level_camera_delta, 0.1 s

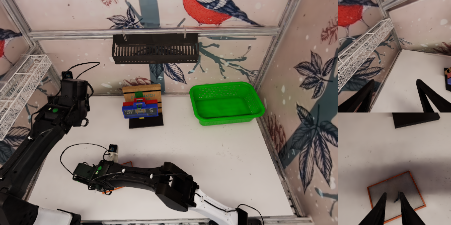R -241 807 347, -4 79 61, 100 8 -5, 24. L -398 541 507, -58 44 69, 81 35 46, 83. Camera 876, -1 77 63, 100 1 0

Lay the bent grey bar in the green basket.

R509517494500500493499 L500500500500500500502
